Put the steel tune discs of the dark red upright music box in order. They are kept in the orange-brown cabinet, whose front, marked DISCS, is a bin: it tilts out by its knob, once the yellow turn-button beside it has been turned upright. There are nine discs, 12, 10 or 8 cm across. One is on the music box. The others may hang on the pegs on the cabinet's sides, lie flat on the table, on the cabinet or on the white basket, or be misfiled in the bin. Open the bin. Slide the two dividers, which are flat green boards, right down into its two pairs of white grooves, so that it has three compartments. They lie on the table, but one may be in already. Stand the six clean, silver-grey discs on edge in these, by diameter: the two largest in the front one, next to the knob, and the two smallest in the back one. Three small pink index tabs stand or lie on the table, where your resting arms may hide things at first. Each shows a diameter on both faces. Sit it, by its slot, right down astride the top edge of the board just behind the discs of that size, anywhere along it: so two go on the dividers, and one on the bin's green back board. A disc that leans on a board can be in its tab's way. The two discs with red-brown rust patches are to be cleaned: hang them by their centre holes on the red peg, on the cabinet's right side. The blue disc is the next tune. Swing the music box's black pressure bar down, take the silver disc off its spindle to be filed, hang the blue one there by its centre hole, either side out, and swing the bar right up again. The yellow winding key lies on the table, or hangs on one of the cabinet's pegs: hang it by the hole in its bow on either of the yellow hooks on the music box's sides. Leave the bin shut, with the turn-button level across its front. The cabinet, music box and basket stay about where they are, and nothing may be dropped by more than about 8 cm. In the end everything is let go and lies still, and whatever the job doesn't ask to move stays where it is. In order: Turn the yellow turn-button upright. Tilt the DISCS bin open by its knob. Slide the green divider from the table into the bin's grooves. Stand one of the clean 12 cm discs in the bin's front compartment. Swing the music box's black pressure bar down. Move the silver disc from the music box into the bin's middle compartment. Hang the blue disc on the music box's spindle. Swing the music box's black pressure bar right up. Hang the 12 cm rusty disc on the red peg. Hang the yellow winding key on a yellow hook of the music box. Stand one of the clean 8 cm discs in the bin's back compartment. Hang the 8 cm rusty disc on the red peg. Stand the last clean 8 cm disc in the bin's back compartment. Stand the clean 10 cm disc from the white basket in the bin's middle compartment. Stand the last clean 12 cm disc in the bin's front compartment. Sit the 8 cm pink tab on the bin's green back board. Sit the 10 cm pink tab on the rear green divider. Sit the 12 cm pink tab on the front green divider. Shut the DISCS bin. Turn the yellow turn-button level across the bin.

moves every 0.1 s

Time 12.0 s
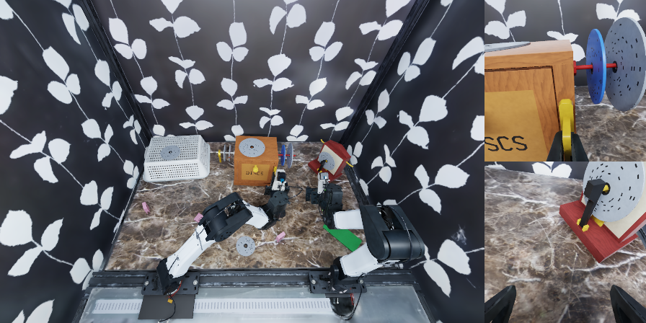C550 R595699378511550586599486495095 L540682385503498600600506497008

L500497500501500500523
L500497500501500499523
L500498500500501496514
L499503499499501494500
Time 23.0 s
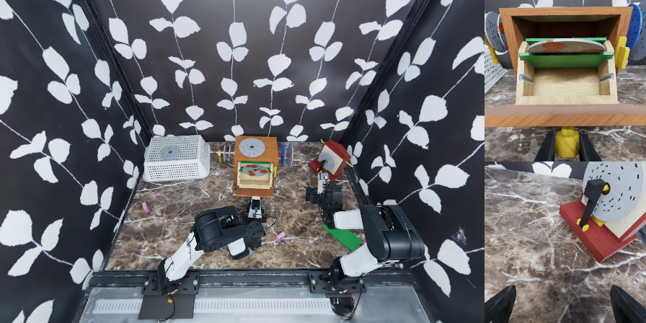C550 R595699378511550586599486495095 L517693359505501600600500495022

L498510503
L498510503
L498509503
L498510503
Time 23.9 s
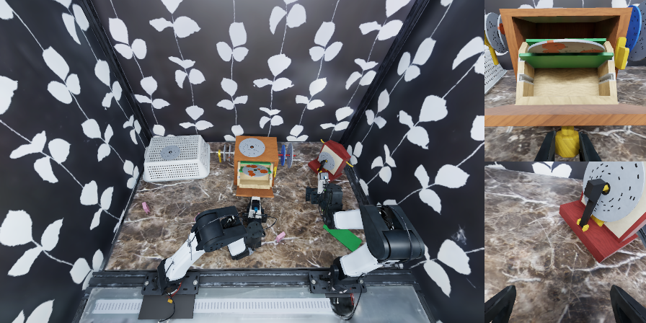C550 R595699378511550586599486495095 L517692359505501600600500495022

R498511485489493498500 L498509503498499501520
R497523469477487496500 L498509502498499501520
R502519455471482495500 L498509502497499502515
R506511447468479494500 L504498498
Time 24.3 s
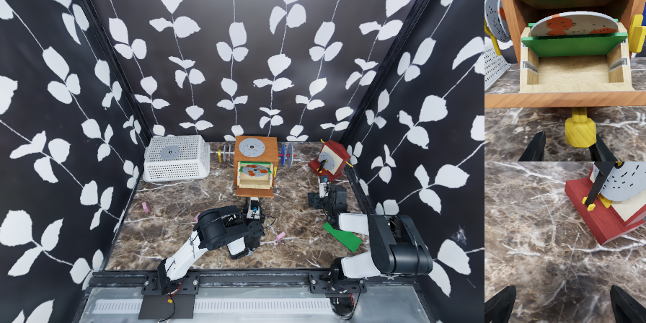C550 R597702370507564577598483506095 L514698360502505600600504498041

R509505443466476493500 L503494492498501499500
R507502440464473493500 L503490485497501498500
R508504433460471493500 L505481475497502497500
R509505426457471494500 L509469467497503494500
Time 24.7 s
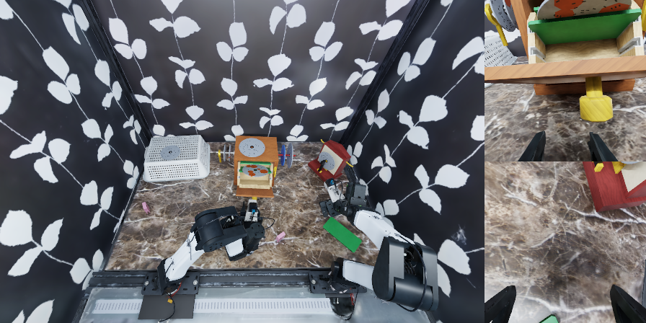C550 R605700356502583555593479529095 L511701357499511599600509500041

R510503424456471494500 L514464467499504492500
R510500424456471495500 L513466472499504492500
R508501430459474496500 L509477483500502494500
R509502435462477497500 L506484490500502496500
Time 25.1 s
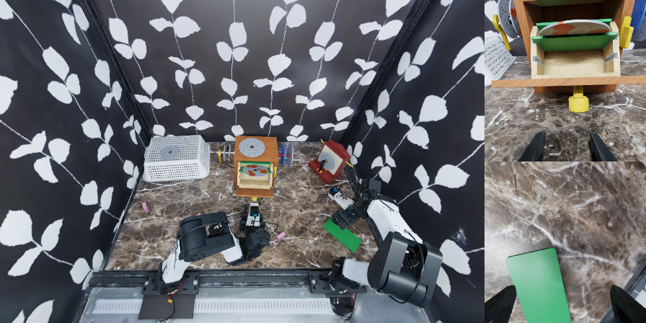C550 R611699339501598522583487555095 L513695350501513599600505498041

R506501446469481498500 L507486494501502496500
R504498458476486499500 L509484495502503495500
R501497472484490500500 L510482495502503495500
R499496481490494501500 L510482495502503494500
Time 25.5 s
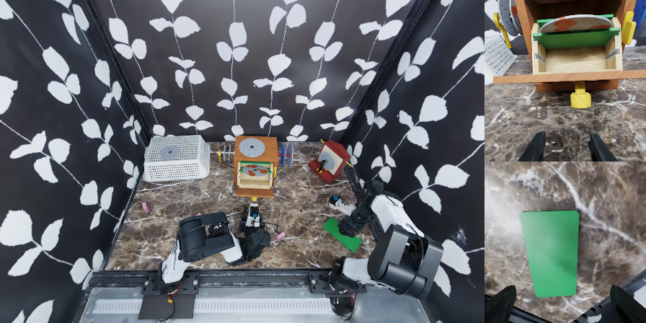C550 R613699330502600503575496566095 L513695349501513599600506498041

R498496487493496501500 L509483496502503494500
R498496490495498502500 L507487497502502496500
R498496492496498502500 L504493499
R497496493496499502500 L503497500
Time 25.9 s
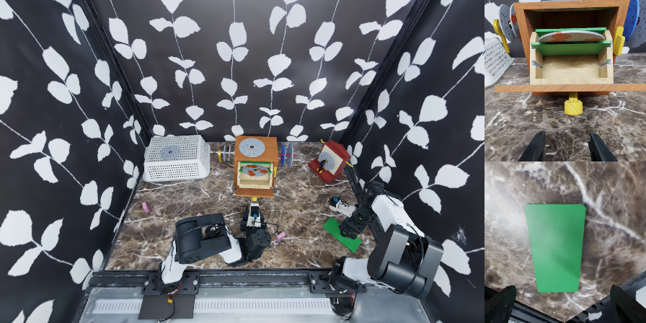C550 R613699328502600500574498567095 L514692348503512599600502497041

R497497495497499501500 L502498500
R498499496 L502499500
R498500497
hold
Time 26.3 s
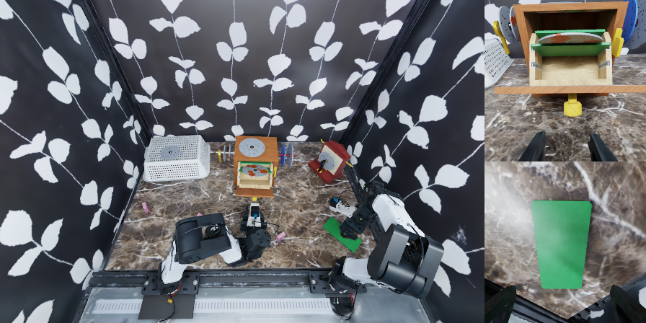C550 R613699327501600498573501568095 L515691348503511599600502497041

hold
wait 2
R502507505502501499500
R504514510504501498500
R502528508504501499500
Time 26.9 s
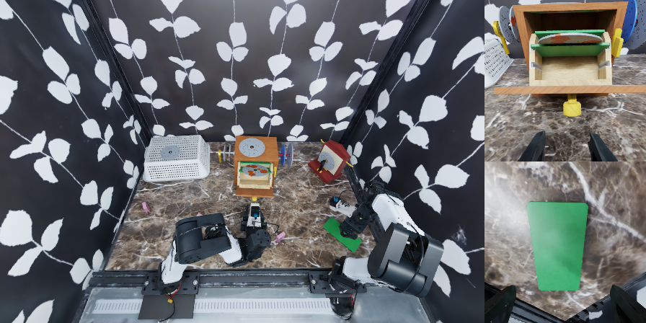C550 R614700328502600499574499568095 L515691348503511599600501497041

R499539503
R496541499500501500500
R497536501
R498527503502501500500
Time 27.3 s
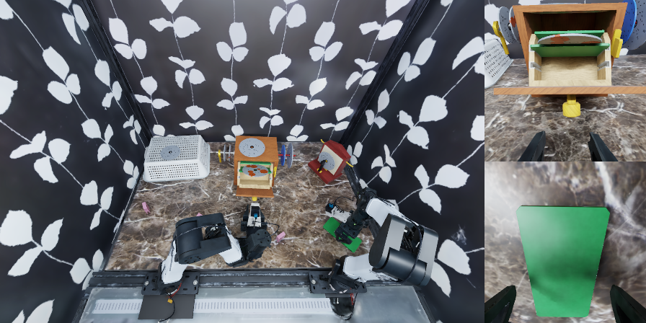C550 R613711326501600497573502568095 L515691348503511599600501497041

R498522501502501500500
R498514501
R498509501
R498506500
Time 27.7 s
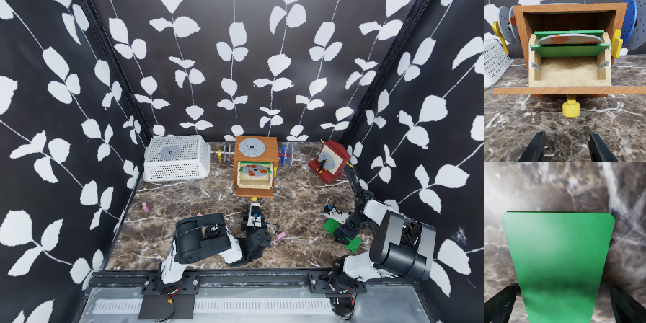C550 R613714327502600498573500568095 L515691348503511599600501497041

R497506499
R496506498
R496505497
R496505497
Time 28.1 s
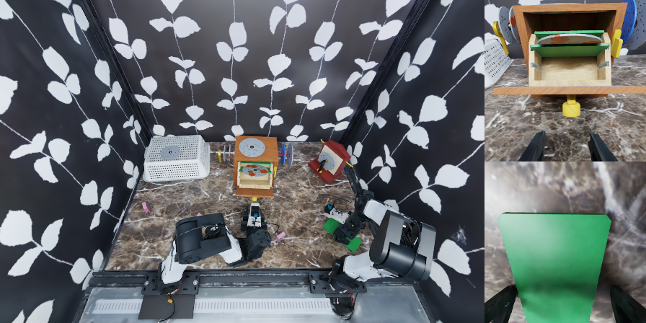C550 R613715328502600499574499568095 L515691348503511599600501497041

R496505497
R496505497
R496505496
R496505496
R496505496
R496505496
R496503496499501501460 L504502497498509509489
R497501496499501501460 L509504494497518518489
R499500498499500500460 L506504489497527528494
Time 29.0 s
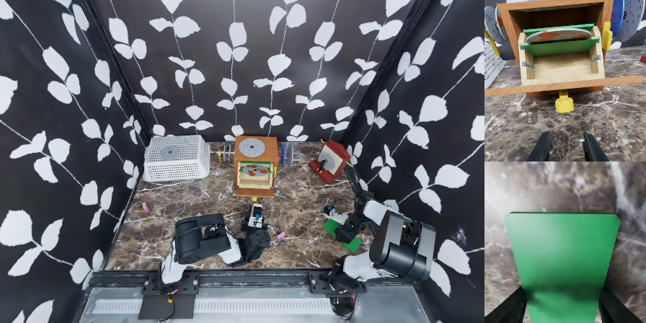C550 R612715326500600497574502567071 L517693347512514598599510487031

R498500496498500501460 L500500487497532533500
R497493495498501501460 L499495485498536534500
R495485492497503502460 L499494486499537534500
R484472494497503503490 L500497484502540533500
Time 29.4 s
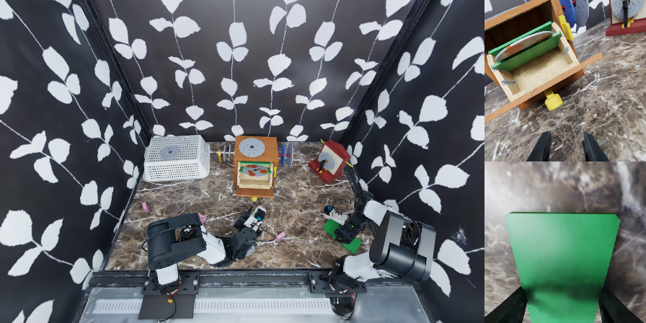C550 R611714325499600495575504566071 L516690343537524590582536456031

R475459499498502504490 L500501480504542534500
R457457505498498505490 L499503477507544532500
R443463503497497507490 L500502475509546529500
R431471497493496510490 L499500474512548525500
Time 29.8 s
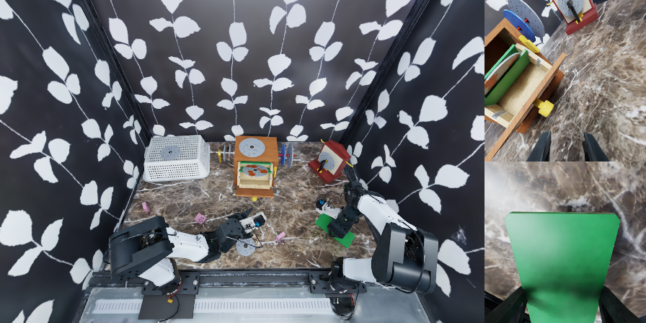C550 R598704327497600494569507572071 L515688339561533572547558434031

R430473494492497511490 L499500473514549521500
R431470496493498511490 L499498470518549517500
R431470498493498510490 L499496468521550513500
R430471497492498510490 L498495467524550508500
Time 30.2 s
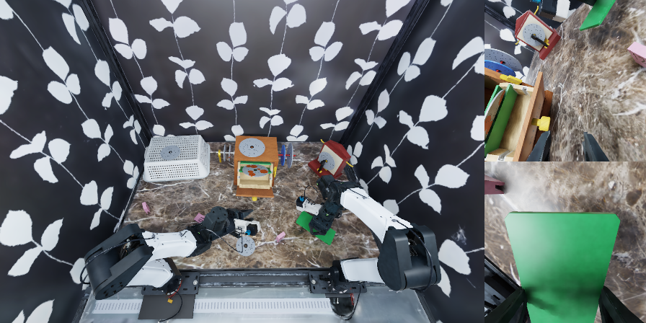C550 R576697327490599487560516579071 L513686335581535547508574433031

R431473497491498510490 L496492467526550503500
R431472497492498510490 L494494467526548500500
R432472497492497510490 L493496467526546497500
R437473498493496509490 L494499471523541496500
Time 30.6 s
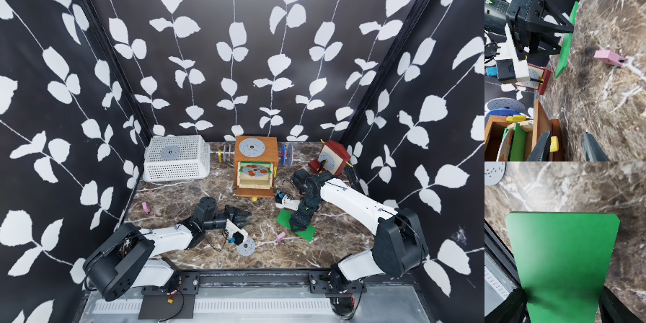C550 R554691328484597480551526582071 L510685330594530519482586453031

R442475498493496509490 L495497476520536494500
R456480498495498507490 L498490483517528493500
R466483498496498506490 L498488489514522493500
R480487497497500504490 L498491491509515495500
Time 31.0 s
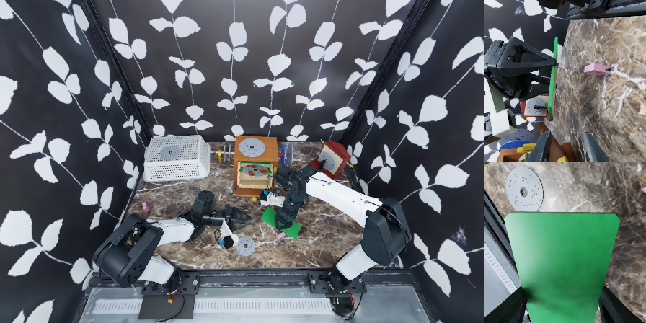C550 R541687328480595475545531584071 L510684327597524499477593472031

R489489498497500503490 L498495492504509497500
R494491498498501503490 L498497493501506498500
R495491499 L498498495500504498500
R495492499 L498498496
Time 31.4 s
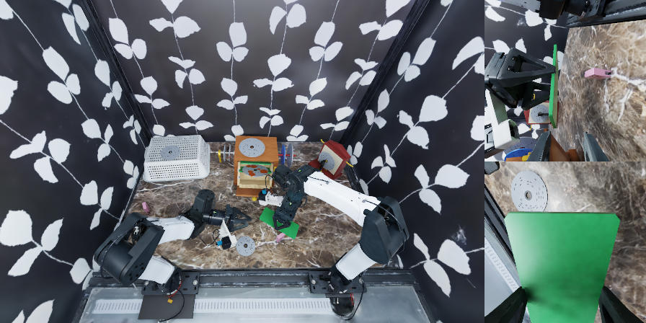C550 R539686327479594474545533583071 L510684326597523495477594476031

R495492500 L498498497
R496493500 L498498498
R497495500 L498499499
R499497499
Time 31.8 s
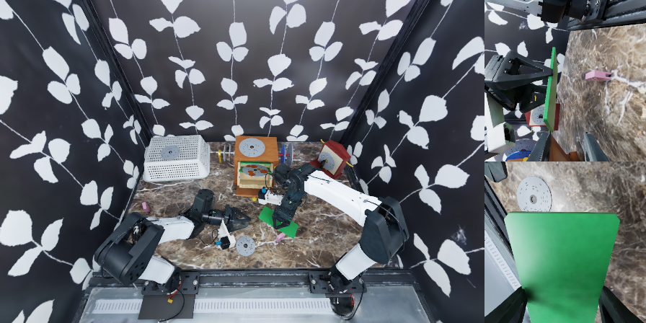C550 R538684327477594474545534582071 L509683326597521493478595477031

hold
hold
hold
hold
L502497503499498502500
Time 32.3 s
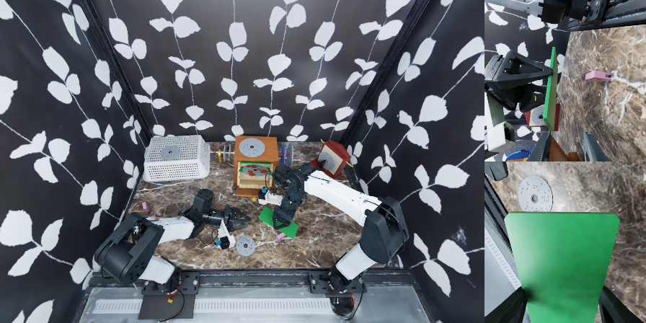C550 R538684327477594473545535582071 L509683325597521493477594476031

L505493505498497503500
L513484509500497502500
L519478513502497501500
L523485508
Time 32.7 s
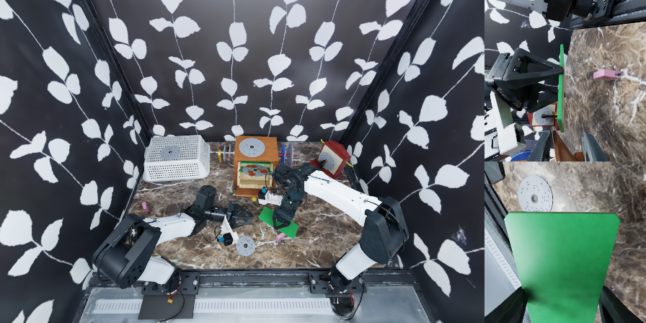C550 R538684327477594473545535582071 L513679328597522494477595477031

L523495505
L522504502499497501500
L523506504499497501500
L523503505500497500500
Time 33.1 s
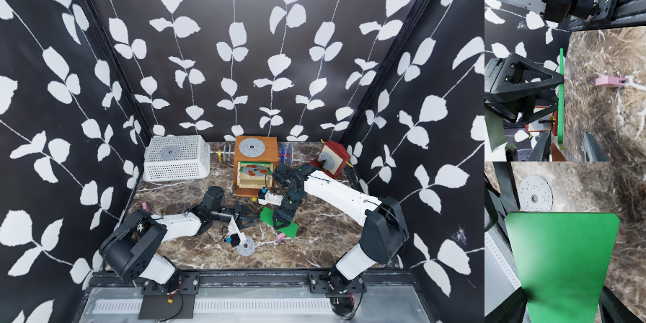C550 R538684327477594473545535582071 L519680326597524492475593475031

L524500506501497499500
L522499505502497498500
L519499504502497499500
L513497505502497498500
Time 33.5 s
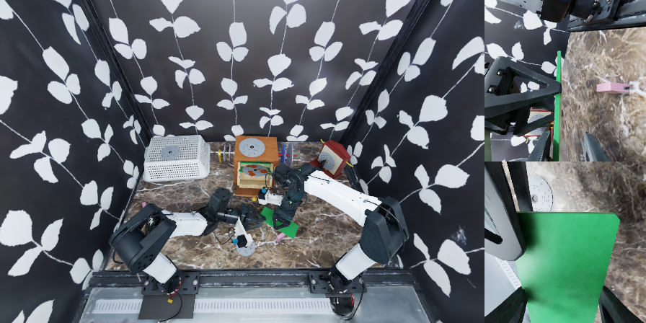C550 R538684327477594473545535582071 L524682326597525491474593475031

L509495506502497498500
L506495506502497498500
L505496505
L505497505
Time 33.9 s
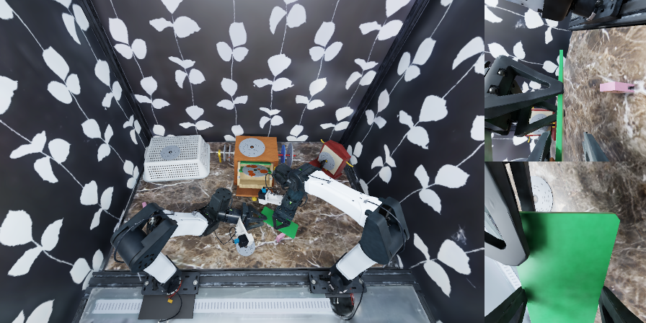C550 R538684327477594473545535582071 L524682326597524493475594475031

L505497504
L505497503
L503497502
L502498502
